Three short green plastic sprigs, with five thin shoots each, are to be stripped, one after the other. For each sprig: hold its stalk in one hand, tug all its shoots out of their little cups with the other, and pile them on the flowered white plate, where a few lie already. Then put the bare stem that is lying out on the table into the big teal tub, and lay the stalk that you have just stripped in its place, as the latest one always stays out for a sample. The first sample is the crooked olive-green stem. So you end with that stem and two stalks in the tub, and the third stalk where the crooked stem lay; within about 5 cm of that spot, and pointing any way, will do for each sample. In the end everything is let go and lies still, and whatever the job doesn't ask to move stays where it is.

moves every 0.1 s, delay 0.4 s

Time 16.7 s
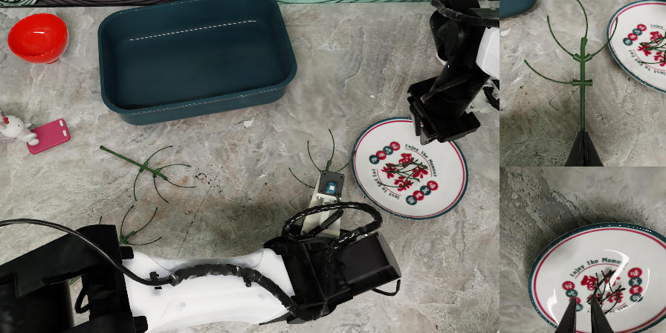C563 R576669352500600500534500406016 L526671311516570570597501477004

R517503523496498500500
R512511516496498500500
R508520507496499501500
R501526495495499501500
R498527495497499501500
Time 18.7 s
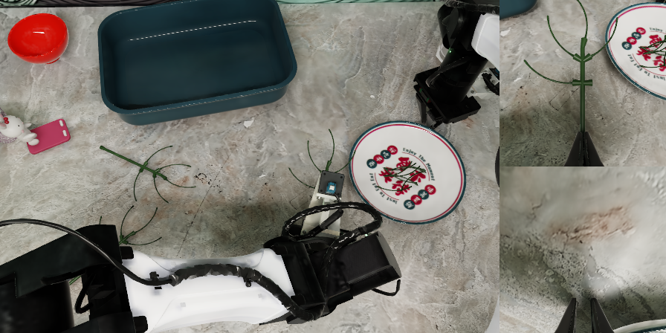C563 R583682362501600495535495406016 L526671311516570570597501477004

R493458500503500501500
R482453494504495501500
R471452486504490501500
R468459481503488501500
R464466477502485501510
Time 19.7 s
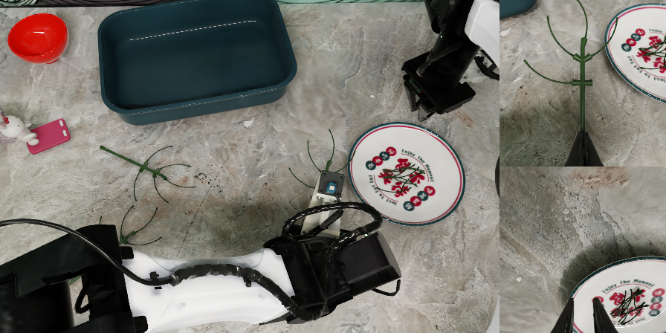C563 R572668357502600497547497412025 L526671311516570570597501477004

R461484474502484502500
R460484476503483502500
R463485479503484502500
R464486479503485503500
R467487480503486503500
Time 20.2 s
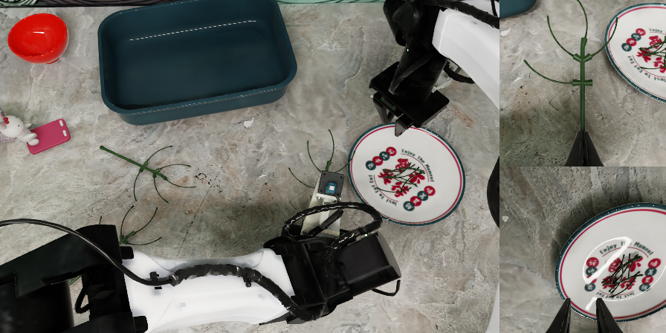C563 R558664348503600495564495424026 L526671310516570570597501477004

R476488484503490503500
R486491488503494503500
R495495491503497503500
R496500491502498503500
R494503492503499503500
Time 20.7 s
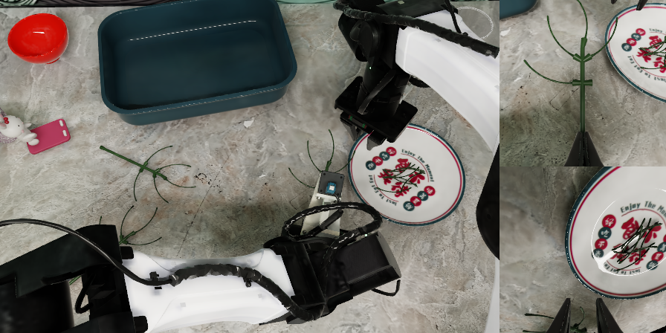C563 R545662341503600495578494438026 L526671310516570569597501477004

R492505494504499503500
R492504494504500503500
R490501496504500504500
R490497498504500504500
R491497498504500504500
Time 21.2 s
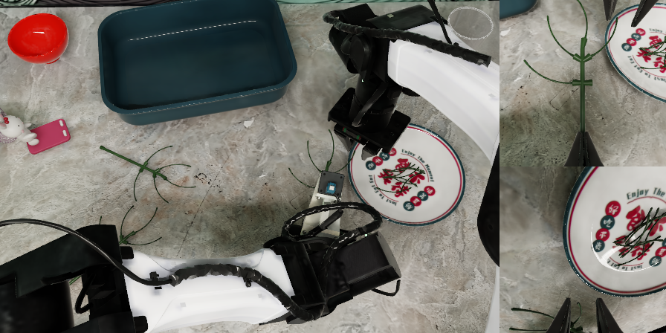C563 R545666338504600494579493439026 L526671310516570569597501477004

R491498496504500503500
R491500494503500503500
R490499494503500503500
R491496496504501503500
R492494497504501503500
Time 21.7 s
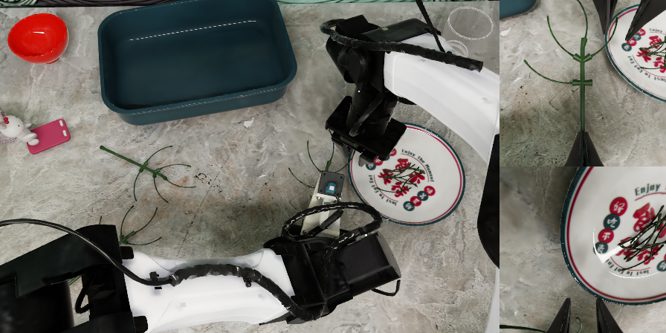C563 R544669337504600495580494440026 L526671310516570569597501477004

R494492498503501503500
R494491498503501503500
R494491498503501503500
R494491498503501503500
R495492498503501503500
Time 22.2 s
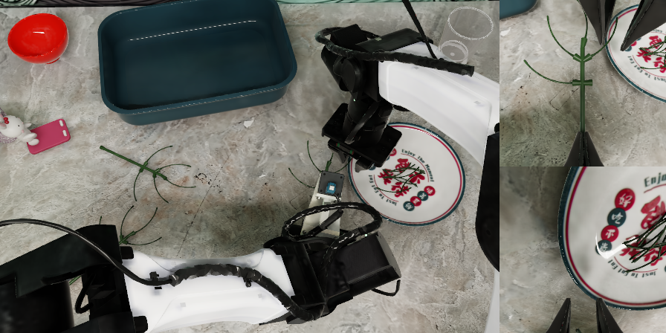C563 R543671336504600495580494440026 L526671310516570570597501477004

R496495498
R498499498
R499502499
R500502499
hold
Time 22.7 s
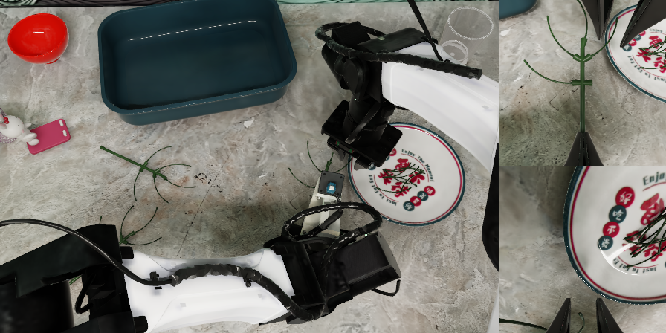C563 R542668336502600499580498440026 L526671310516570569597501477004

hold
R500501499499499500474
R499501499499499500474
R500501500499499500491
hold
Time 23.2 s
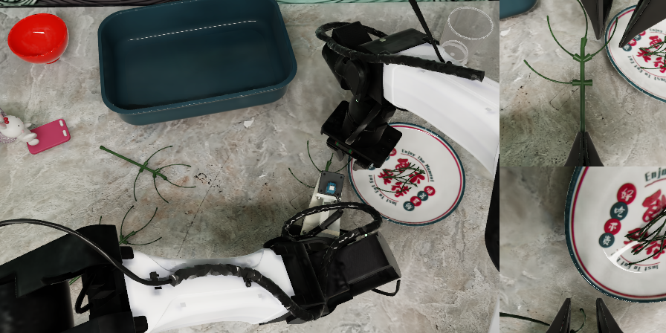C563 R541668336501600499579498439018 L526671310516570570597501477004

R504501501
R507500502
R512500503
R515499504
R521499506
R526498507
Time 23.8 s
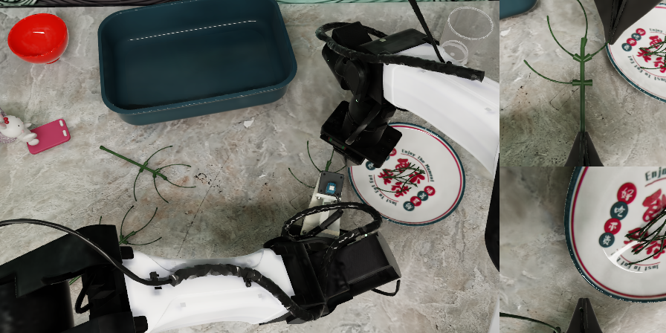C563 R541668336501600498580499440002 L526671310516570570597501477004

R536505504501500497499
R540513500501500497499
R538516496501499497499
R533514500502498498499
R525508505504498499499
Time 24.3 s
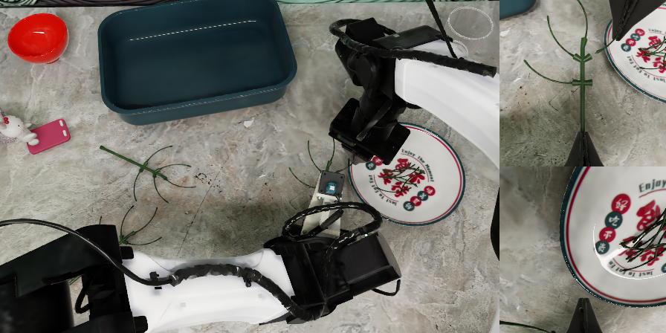C563 R547669337499600498579500439002 L526671311516570570597501477004

R519505506505498499499
R513502506504498499499
R509501506504498499499
R506500506503499499515
R506500504503499499515
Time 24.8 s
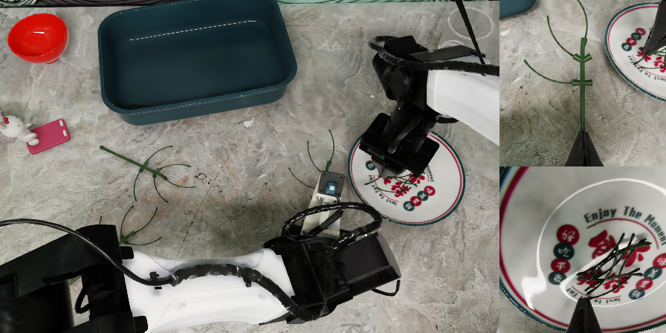C563 R558676334500600495579497439002 L526671310516570569597501477004

R500488506502492499511
R494477508502485498500
R489466511502479499510
R485461513502475499510
R481465511500474498506
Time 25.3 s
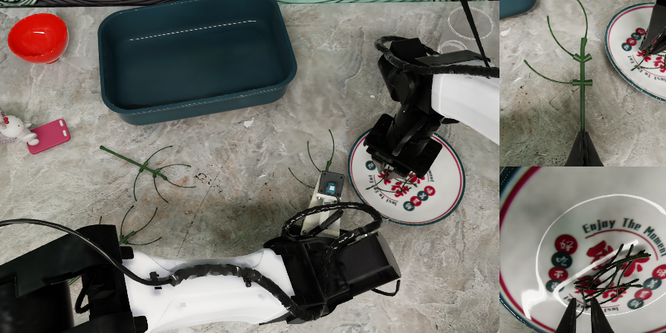C563 R558676335499600496582498442016 L526671310516570569597501477004

R479471508498473498500
R475482508497473497500
R473494507495473496500
R471501507495473496500
R471502509495473496500
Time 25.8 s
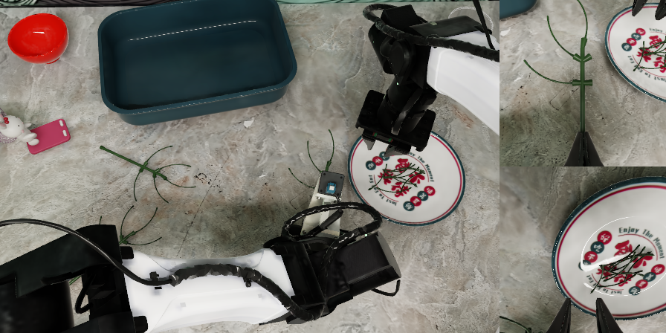C563 R551662342498600503594502465026 L526671310516570569597501477004

R472500511497474497500
R474499512497476497500
R484502506497482497500
R497507501496489497500
R509512495496495497500
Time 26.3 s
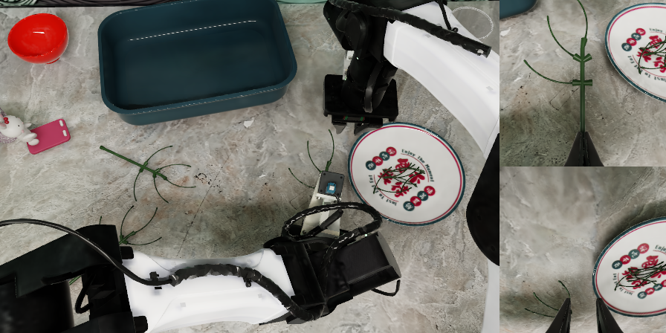C563 R537658347499600502600501498026 L526671310516570569597501477004

R510516495497498497500
R508520494497498497500
R506516497
R504511501
R504508502503500500500
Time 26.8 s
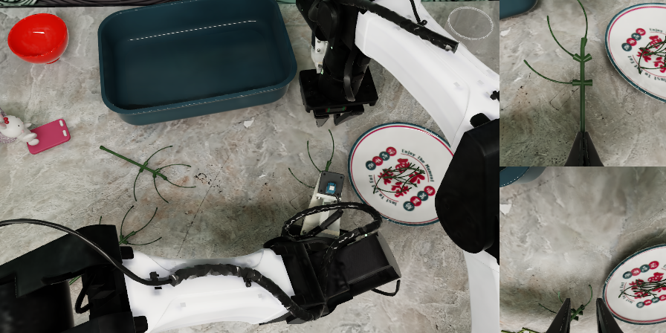C563 R532659348500600499599500513026 L526671310516570569597501477004

R503503503504500500500
R503500504505500501500
R503498504505500501500
R503499503504500500500
R503500503504500500500
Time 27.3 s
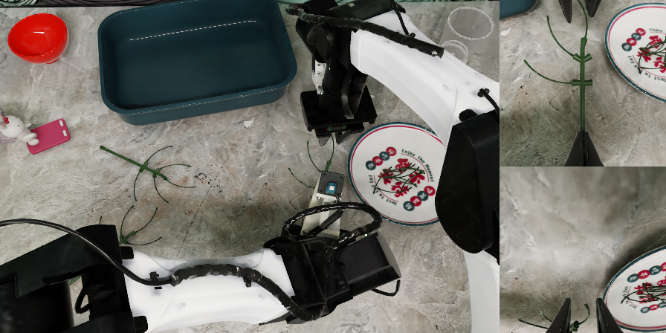C563 R534667344502600494599499514026 L526671310516570570597501477004

R503499503503500500500
R503496503503500500500
R502493505504500500500
R502493505503500500500
R503493504503500500500
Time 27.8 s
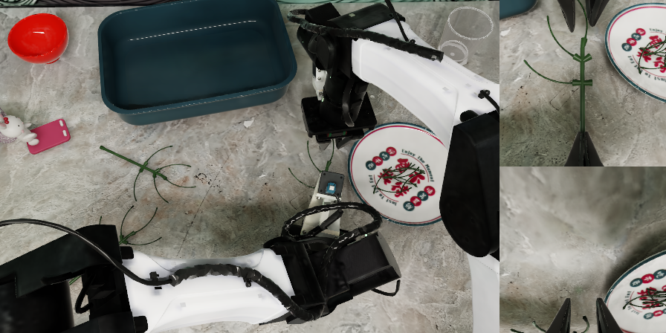C563 R534669344502600496599499513026 L526671310516570570597501477004

R503493503
R503494503
R502496502
hold
R501502500
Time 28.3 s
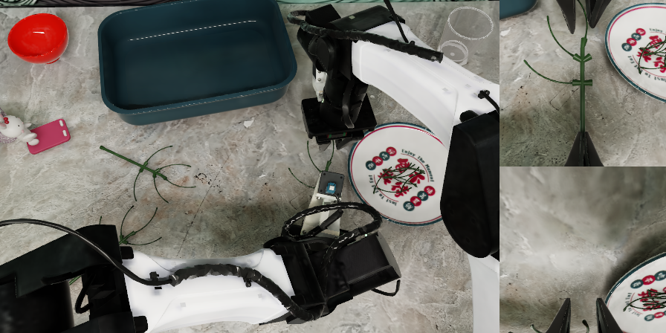C563 R534668344501600497599499514026 L526671310516570570597501477004

R501502500
R500502500
R500502500
R500502499
R500502500
R500502500
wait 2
R500502499500500500474
R501502499500500500474
R501502499500500500491
R501501500
